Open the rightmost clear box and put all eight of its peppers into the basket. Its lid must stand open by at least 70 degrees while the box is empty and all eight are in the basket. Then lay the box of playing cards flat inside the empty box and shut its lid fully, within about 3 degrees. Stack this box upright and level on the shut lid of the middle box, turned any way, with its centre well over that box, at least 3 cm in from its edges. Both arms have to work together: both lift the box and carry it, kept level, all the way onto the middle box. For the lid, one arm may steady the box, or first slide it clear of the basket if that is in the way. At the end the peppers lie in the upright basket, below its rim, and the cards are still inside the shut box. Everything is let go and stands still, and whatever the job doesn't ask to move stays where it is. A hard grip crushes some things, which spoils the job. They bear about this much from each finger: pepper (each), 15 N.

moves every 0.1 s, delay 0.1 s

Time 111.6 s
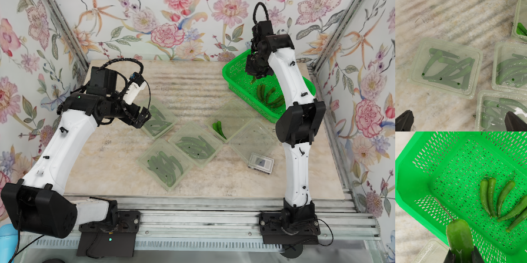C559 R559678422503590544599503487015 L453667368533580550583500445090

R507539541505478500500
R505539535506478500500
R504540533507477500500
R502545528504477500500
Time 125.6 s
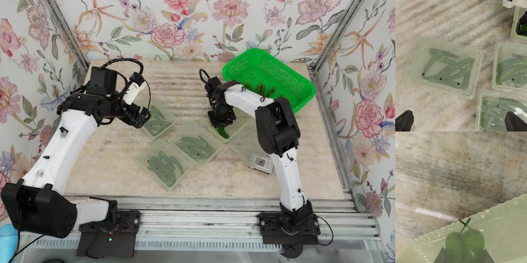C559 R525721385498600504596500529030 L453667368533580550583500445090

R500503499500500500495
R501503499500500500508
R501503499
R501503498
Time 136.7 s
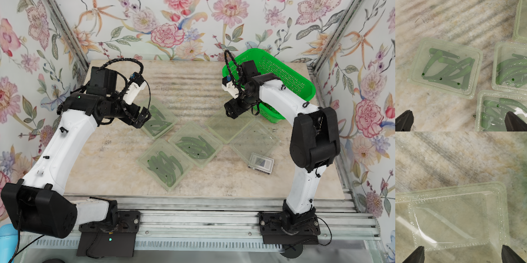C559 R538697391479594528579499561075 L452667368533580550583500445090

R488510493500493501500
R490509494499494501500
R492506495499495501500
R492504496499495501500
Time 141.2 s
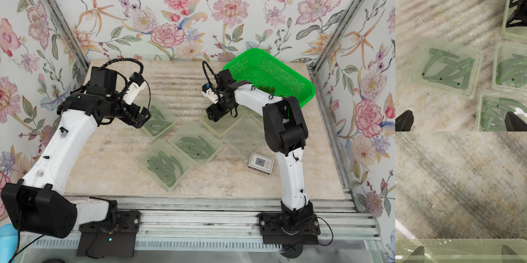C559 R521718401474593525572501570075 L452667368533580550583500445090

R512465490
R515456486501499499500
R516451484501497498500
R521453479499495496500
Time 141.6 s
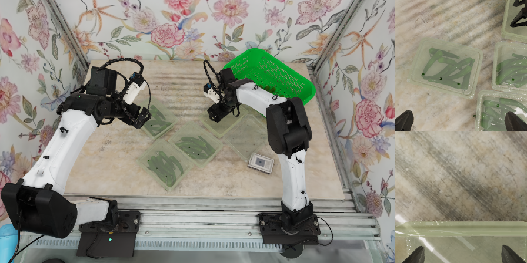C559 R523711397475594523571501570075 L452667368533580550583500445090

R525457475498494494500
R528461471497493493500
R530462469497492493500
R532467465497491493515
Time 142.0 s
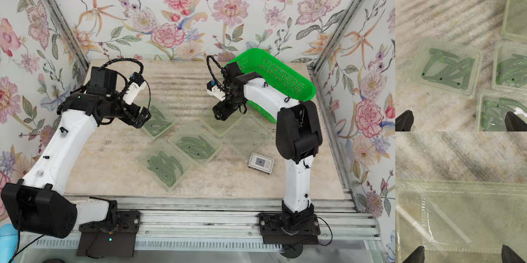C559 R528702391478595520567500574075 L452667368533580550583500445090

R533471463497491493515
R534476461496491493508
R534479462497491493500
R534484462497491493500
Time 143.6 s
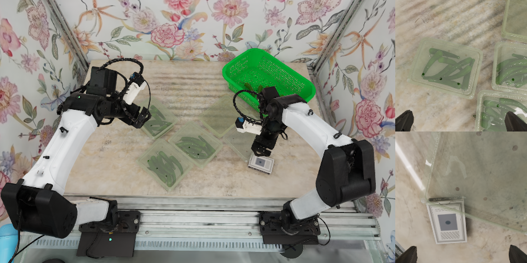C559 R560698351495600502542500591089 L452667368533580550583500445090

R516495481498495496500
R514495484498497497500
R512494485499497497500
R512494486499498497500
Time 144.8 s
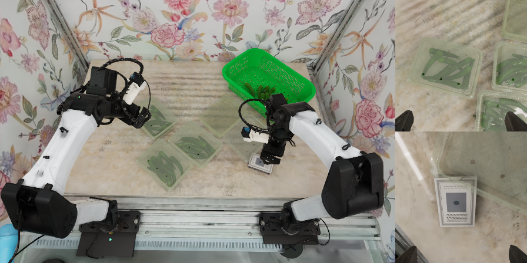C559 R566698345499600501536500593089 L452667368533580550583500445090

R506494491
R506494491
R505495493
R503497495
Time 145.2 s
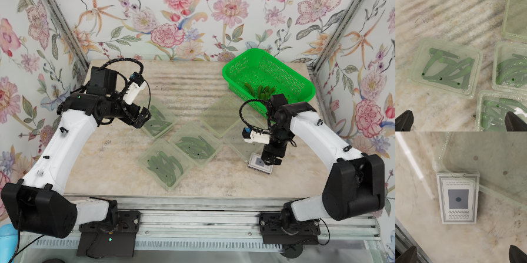C559 R567697343500600500536500593089 L452667368533580550583500445090

R501499497
hold
hold
hold
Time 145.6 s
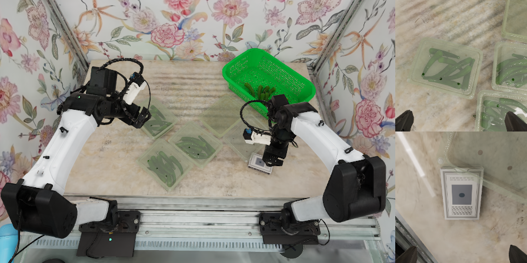C559 R568697342501600499535501594089 L452667368533580550583500445090

hold
R497509502502501502486
R495517502502501505486
R492525503503501507492
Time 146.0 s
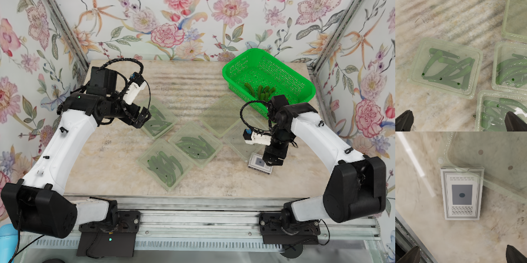C559 R568698341501600498535501593080 L452667368533580550583500445090

R489527507505501509500
R486527510506501510500
R485526512507501511500
R486524513507501510500
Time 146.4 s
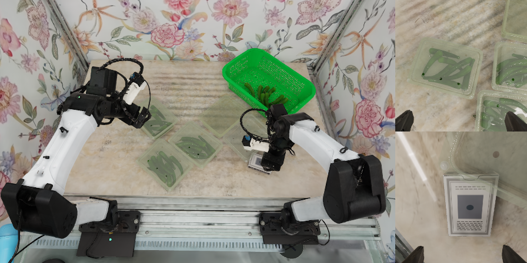C559 R567707340496600499536503593076 L452667368533580550583500445090

R488523512506501508500
R490522512505501506500
R492522510503501505500
R493521509502501504500
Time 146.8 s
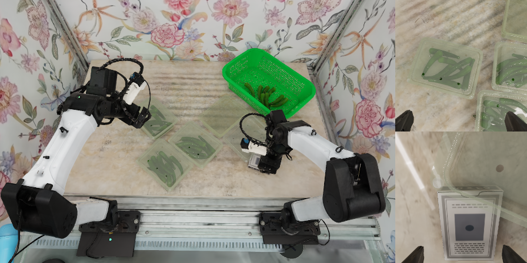C559 R565713341491600503537501593076 L452667368533580550583500445090

R494520507502501504500
R494519507502501504500
R495519506501501503500
R495514506501501503500
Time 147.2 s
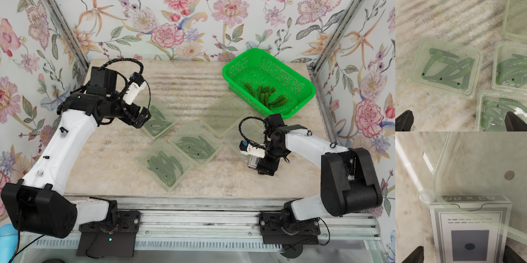C559 R565719341490599504537500593076 L452667368533580550583500445090

R495509506501501503500
R495506505501501503500
R495505504
R496505502500501503480
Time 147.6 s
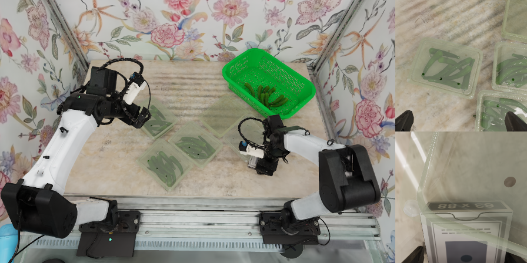C559 R565720342490599505537499593076 L452667368533580550583500445090

R496505501499501502480
R497504500499501502489
R497504499499500502495
R497503499499500502495
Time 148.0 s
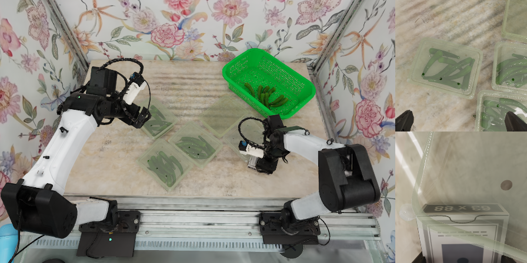C559 R564721343489599505537499593061 L452667368533580550583500445090

R498504498498500501495
R498504498498500501505
R498504498
R500499496
R502495493
R506491490
R509488487
R512484484
R512481484
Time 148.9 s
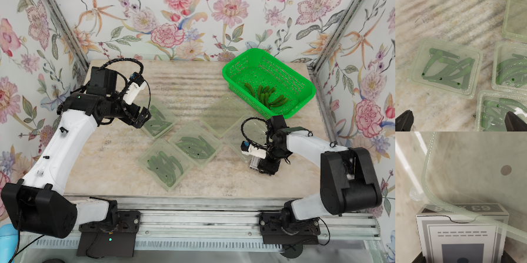C559 R566719341488599505539500592061 L452667368533580550583500445090

R508472487
R504465490
R500459494
R500456499
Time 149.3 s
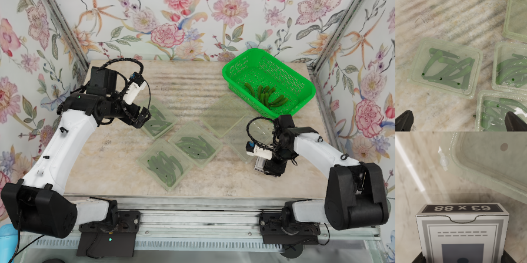C559 R569712338488599505539500592061 L452667368533580550583500445090

R500469497
R500481494
R501491493
R500492496
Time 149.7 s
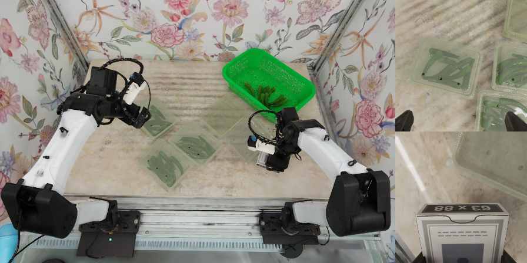C559 R569705338488599503538501592061 L452667368533580550583500445090

R500492499
R500491501
R499492502
R499494502
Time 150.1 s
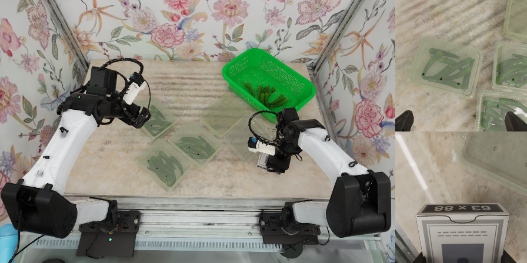C559 R569704337488599503537501593061 L452667368533580550583500445090

R500497501
hold
hold
hold
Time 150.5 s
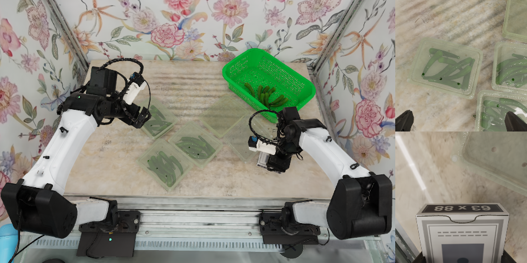C559 R569703337488599504537501593061 L452667368533580550583500445090

hold
R495498508501507500500
R490496514501514500500
R485494521500521500500
R482496524499526500500
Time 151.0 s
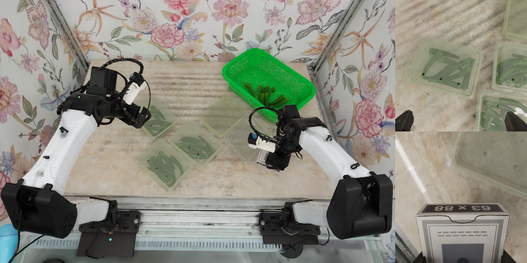C559 R567701340488599506544500590061 L452667368533580550583500445090

R483497525499529499500
R484498526500531499500
R484498527500532498500
R485499528500532498500
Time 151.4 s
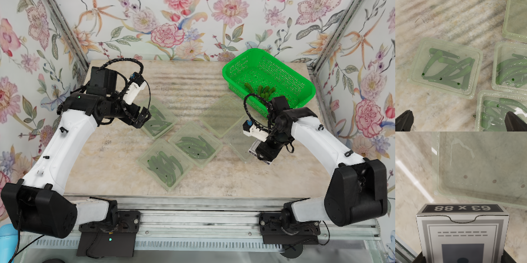C559 R561699346488599507562502578061 L452667368533580550583500445090

R485499528501532497500
R485500528501532497500
R485500528501532497500
R484501529501532498500
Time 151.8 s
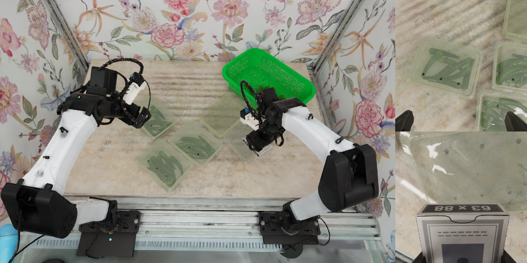C559 R556697354491599509581502558061 L452667368533580550583500445090

R485501529501532498500
R485502528501532497500
R485502527501532497500
R485503526500531497500
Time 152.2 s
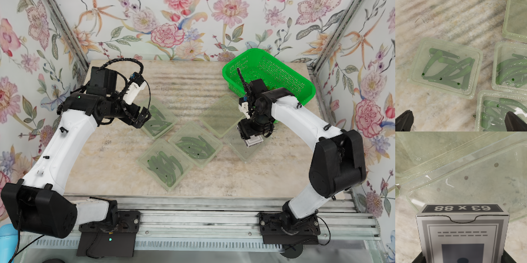C559 R549696363493599512594503534061 L452667368533580550583500445090

R486504525500531497500
R487505524500532496500
R486507524500532496500
R486507524500531496500
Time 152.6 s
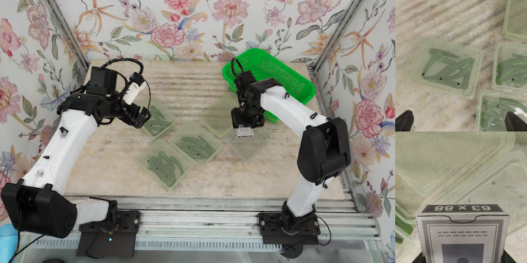C559 R544695371495599513600504507061 L452667368533580550583500445090

R487508524500531496500
R487508523499531496500
R487509523499531495500
R487510523499531495500
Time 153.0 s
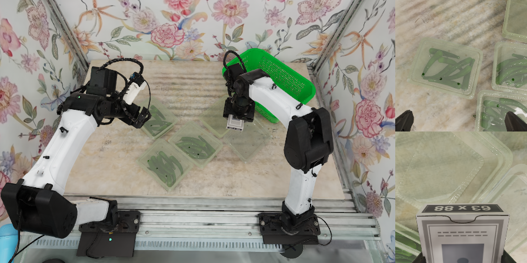C559 R538695379498599513598504479061 L452667368533580550583500445090

R488512521499531495500
R490513519499530494500
R495512512499523494500
R496513510499521494500
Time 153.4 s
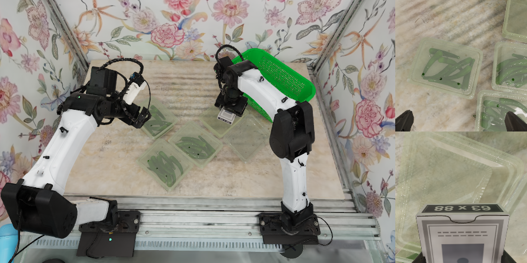C559 R531696388501599512587505452061 L452667368533580550583500445090

R498513508499519494500
R496513510499518494500
R498513507499514494500
R499513504499512493500
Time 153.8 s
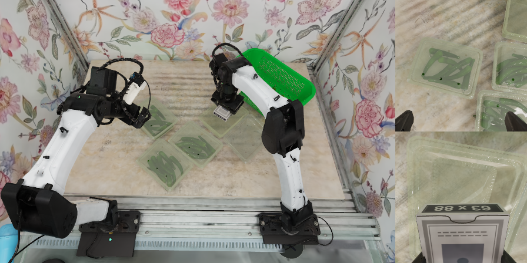C559 R529696391502599511580505440061 L452667368533580550583500445090

R500513503499510493500
R499513505500510493500
R499514506500510494500
R500514506499510494500
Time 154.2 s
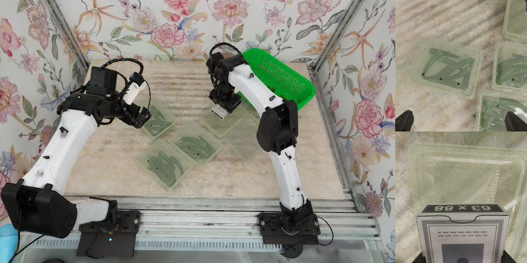C559 R528697393504599510574504433061 L452667368533580550583500445090

R501513504499508494500
R503512502499506493500
R504512499499504493500
R504512499499503493500
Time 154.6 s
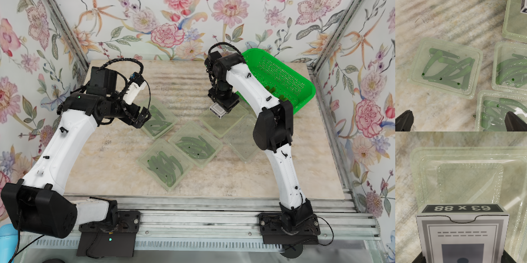C559 R527698395504599510570504428061 L452667368533580550583500445090

R504512499500502494500
R503512500500502494500
R503511500500501495500
R502509500500501496500
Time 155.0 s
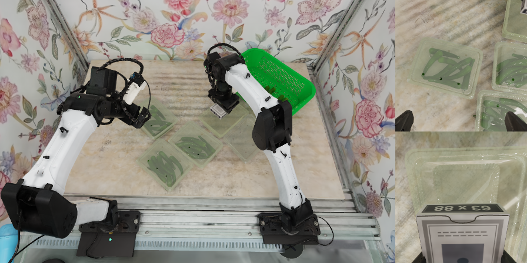C559 R527699394508599509569501427061 L452667368533580550583500445090

R502506501
R502503501
hold
hold
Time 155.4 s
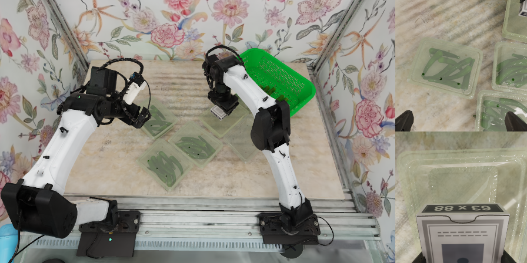C559 R528701394511599509568499427061 L452667368533580550583500445090

hold
R499498501
hold
hold
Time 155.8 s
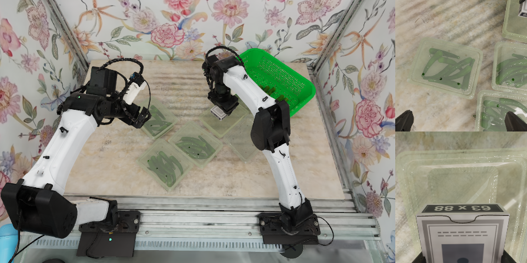C559 R528701394511599509568499427061 L452667368533580550583500445090

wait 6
R500508499
R501517497
R501526497
R499523500
R496517505505499503500
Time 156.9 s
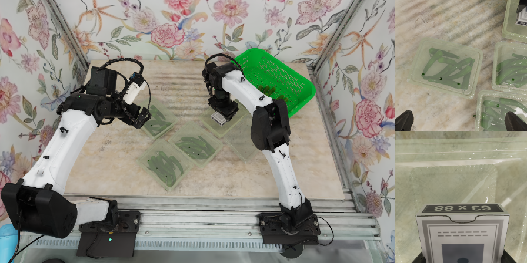C559 R529710392513599504568494427061 L452667368533580550583500445090

R495516507506499504500
R495512506505499504500
R495507507505499504500
R495504507505499504500
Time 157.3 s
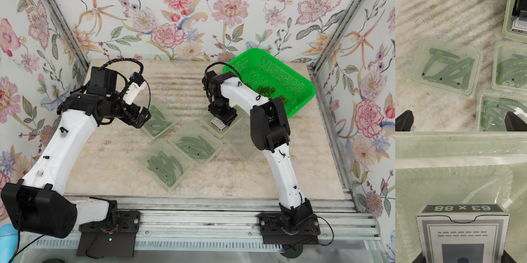C559 R529719392513599505568495427061 L452667368533580550583500445090

R496506504504499503500
R497504502503499502500
R498503501
R498503500501499502514
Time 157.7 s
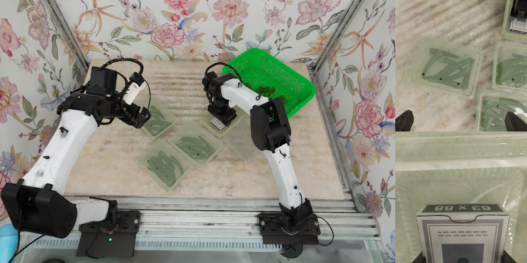C559 R529720393512599507568497427061 L452667368533580550583500445090

R499503500501499501509
R498501500
hold
hold
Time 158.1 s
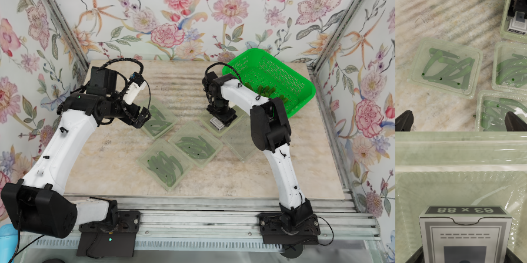C559 R528720394511599509568499427071 L452667368533580550583500445090

hold
hold
hold
hold
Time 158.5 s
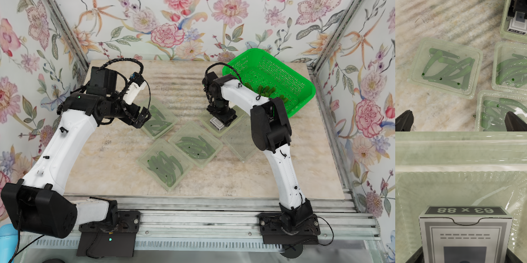C559 R528720394511599509568500427070 L452667368533580550583500445090

R500493498
R500485499
R500478499
R499471499
R499462499502495497500
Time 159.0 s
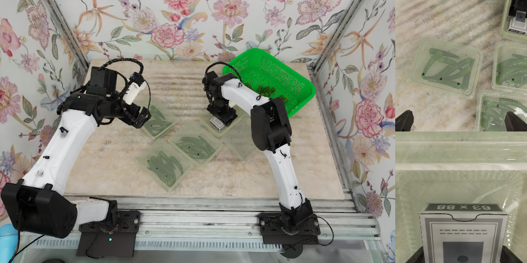C559 R528719394511599509569499427070 L452667368533580550583500445090

R501457498504489492500
R503450495505484488500
R506445494507481485500
R510443490508480483500
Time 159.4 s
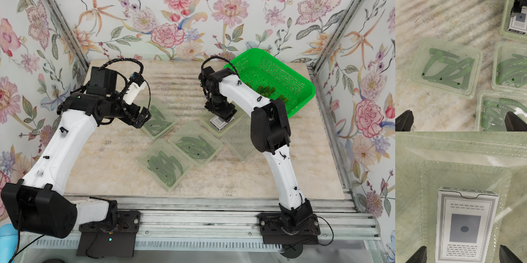C559 R526710392515598512576496435070 L452667368533580550583500445090

R513444488509480482500
R515447483509479481519
R517453479508479480519
R518460475508480480511
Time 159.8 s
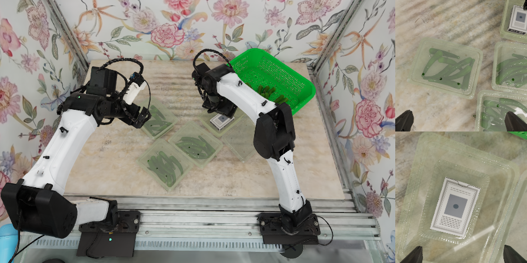C559 R527695387525594524588489453083 L452667368533580550583500445090

R517463475508480481500
R517469473509480481500
R515471474511480483500
R514479473512480483500
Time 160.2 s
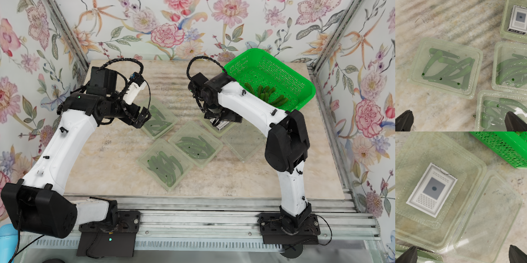C559 R531687375535587533592473473089 L452667368533580550583500445090

R512483474513480484500
R511491475513480485500
R509496477513480485500
R508503480513480486500
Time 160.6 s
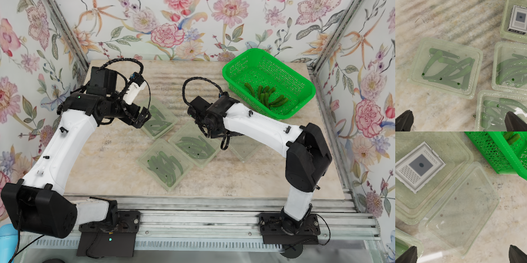C559 R535686362540579547591458493089 L452667368533580550583500445090

R506508483514480486500
R504514487514481487500
R501517490514481487500
R498519496514481489500
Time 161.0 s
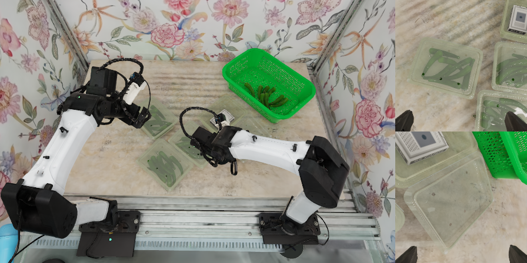C559 R539693351540569560582443511089 L452667368533580550583500445090

R496518500513483490500
R494510505512487494500
R491505508512489497500
R491504509511491497500
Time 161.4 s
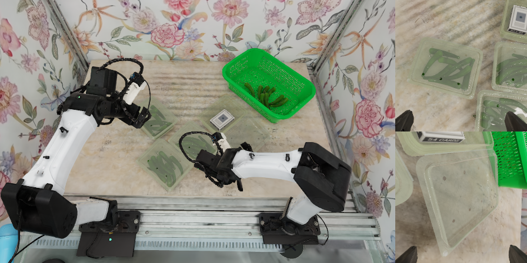C559 R540702347536561571570432522089 L452667368533580550583500445090

R493504508510492497500
R492499508509495499500
R493500508508496499500
R494500507507496499500
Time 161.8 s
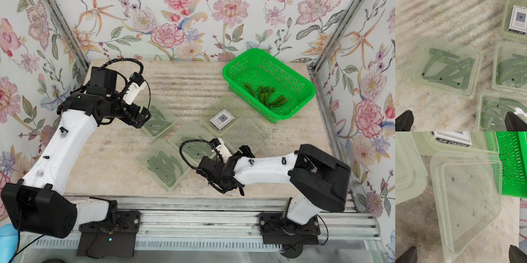C559 R540706347532556576565429525089 L452667368533580550583500445090

R496503506506496497500
R496504505506496497500
R495504506506496497500
R496504505505497497500
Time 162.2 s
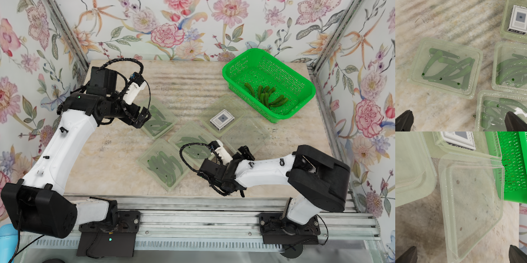C559 R540708348529554579562427527089 L452667368533580550583500445090

R497501505505498498500
R496498505505499499500
R497497505505500500500
R497496505504501500500
